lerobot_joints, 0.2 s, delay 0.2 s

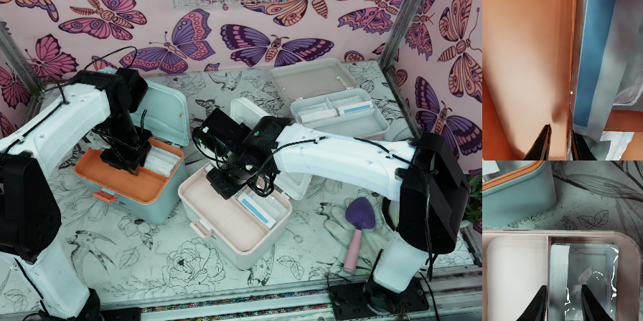R joints 52 97 77 -46 5 12, 254 3 129, 30 26 -92, 64 -77 -2, 32. L joints -18 104 88 -76 -1 -80, 314 201 124, -2 1 -100, 87 -48 -3, 19. Camera -128 5 782, 55 -6 -83, -10 -99 0
{"right_j1.pos": 51.8, "right_j2.pos": 97.2, "right_j3.pos": 76.8, "right_j4.pos": -46.4, "right_j5.pos": 4.9, "right_j6.pos": 12.1, "right_grip.pos": 35, "left_j1.pos": -18.4, "left_j2.pos": 103.9, "left_j3.pos": 88.3, "left_j4.pos": -75.6, "left_j5.pos": -0.7, "left_j6.pos": -79.6, "left_grip.pos": 21}

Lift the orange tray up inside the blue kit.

{"right_j1.pos": 52.6, "right_j2.pos": 96.3, "right_j3.pos": 76.5, "right_j4.pos": -47.1, "right_j5.pos": 6.3, "right_j6.pos": 12.9, "right_grip.pos": 0, "left_j1.pos": -19.1, "left_j2.pos": 102.1, "left_j3.pos": 85.7, "left_j4.pos": -74.0, "left_j5.pos": -0.8, "left_j6.pos": -79.8, "left_grip.pos": 20}
